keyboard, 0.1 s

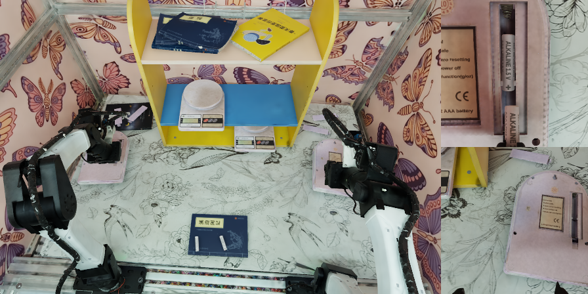R 330 647 372, 4 72 70, 100 0 -5, 60. L -385 784 496, -1 95 30, 100 0 5, 9. Camera 848, 0 82 57, 100 1 0

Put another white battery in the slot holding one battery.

L> f1 w1 x9
